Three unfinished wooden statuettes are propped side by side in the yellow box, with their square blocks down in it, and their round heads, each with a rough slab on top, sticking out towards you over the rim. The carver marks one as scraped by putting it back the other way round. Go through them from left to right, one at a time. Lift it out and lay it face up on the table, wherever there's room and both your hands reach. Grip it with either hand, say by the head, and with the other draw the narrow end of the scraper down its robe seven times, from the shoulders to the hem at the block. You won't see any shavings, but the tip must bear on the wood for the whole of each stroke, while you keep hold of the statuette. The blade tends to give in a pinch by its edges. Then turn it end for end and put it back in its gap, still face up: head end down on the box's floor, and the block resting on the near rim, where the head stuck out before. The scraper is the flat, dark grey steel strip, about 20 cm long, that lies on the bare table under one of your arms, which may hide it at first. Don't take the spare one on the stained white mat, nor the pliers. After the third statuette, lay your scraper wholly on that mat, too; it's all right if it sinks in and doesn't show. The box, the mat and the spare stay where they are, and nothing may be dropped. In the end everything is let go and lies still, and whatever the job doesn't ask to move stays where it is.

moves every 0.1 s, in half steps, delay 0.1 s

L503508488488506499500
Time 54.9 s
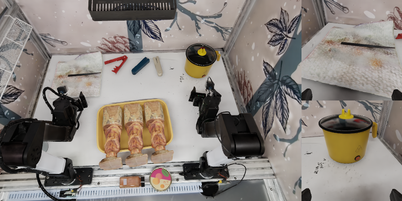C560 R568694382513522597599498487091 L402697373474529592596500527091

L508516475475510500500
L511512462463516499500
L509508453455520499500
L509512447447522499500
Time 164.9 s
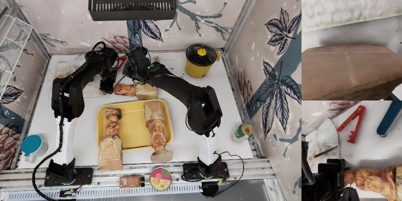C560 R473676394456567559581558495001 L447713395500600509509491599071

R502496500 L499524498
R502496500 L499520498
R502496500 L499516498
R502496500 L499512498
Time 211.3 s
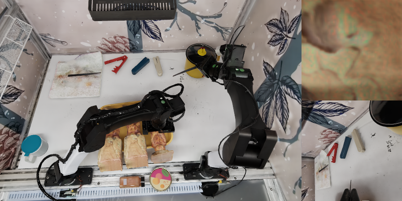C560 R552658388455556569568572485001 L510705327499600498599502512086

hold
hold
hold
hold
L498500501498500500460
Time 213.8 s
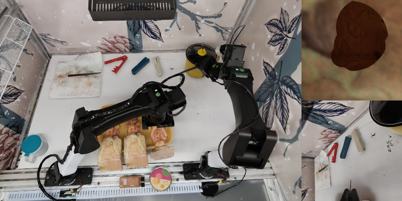C560 R552658388455556569568572485001 L509685328504600506599495512076

L501502502
L501512502
L502512500
L502512500
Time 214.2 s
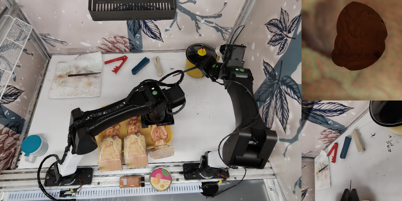C560 R552658388455556569568572485001 L509682328506600507599493512076

L502510500
L504506501
L504504501
L504502501
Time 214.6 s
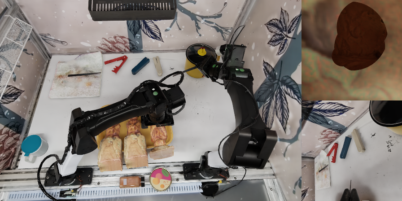C560 R552658388455556569568572485001 L509683328505600507599494512076

hold
hold
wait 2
L508494518500510498490
L513484538501520494490
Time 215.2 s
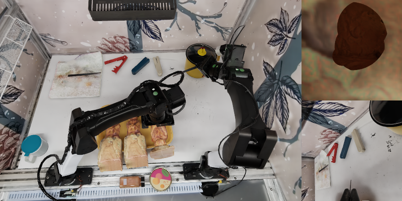C560 R552658388455556569568572485001 L509683328506600507599493512076

L522476563505536489490
L523478584508546485490
L509494591509552490490
L498506586508556494490
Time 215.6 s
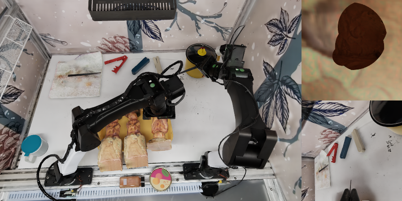C560 R552658388455556569568572485001 L512678339515598511599486494076

L488514573507560496490
L486518567508562494490
L483520564508564492490
L481522561511564490490
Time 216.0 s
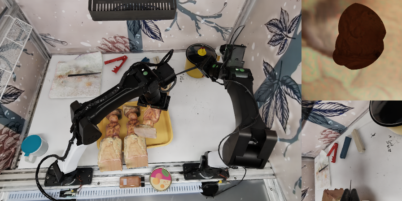C560 R552658388455556569568572485001 L506680348515598509595488472076

L479510561511564488490
L481498563514564483490
L483486564515564479490
L482488566515564479490
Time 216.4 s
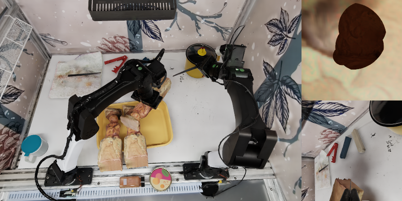C560 R552658388455556569568572485001 L498688356513599505585492447076

L482488566515564479490
L483492564515566479490
L484502564513566479490
L487510563511566480490
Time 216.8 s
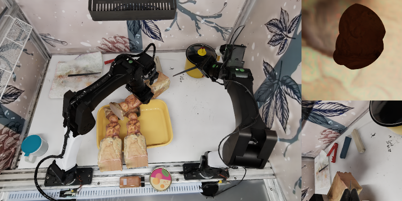C560 R552658388455556569568572485001 L490690366515599506567494426076

L489520563509566480490
L493532564507568479490
L497546565506570477490
L500548566508570475490
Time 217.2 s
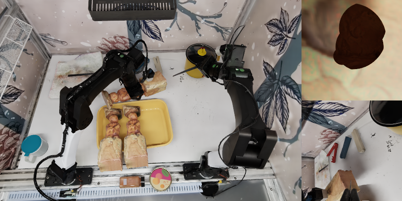C560 R552658388455556569568572485001 L481695375516599503541496409076

L501546564509570471490
L504544561509568469490
L506544559508564467490
L510544554508556467490
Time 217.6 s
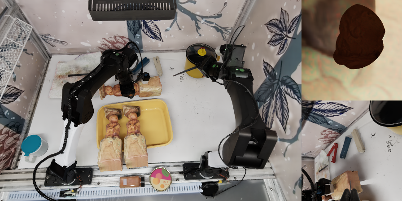C560 R552658388455556569568572485001 L475703382518598501516498401076

L519534540504544468490
L526530529501534469490
L532524522499526469490
L535522519499520469490
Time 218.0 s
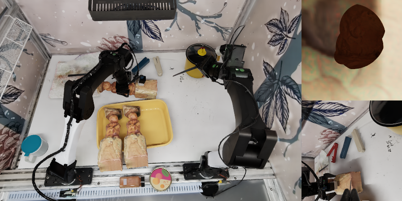C560 R552658388455556569568572485001 L471710388519598500497500400076

L531520516497516468490
L530514513495510470490
L530518505493506471490
L529522499490504475490
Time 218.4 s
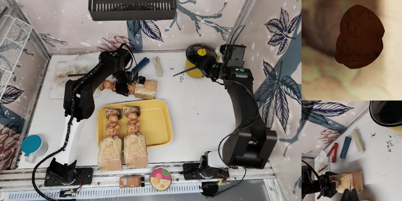C560 R552658388455556569568572485001 L471712391521598501490503401076

L530524495488504474490
L529528491485502476490
L528534488483502475490
L528530488485502476490
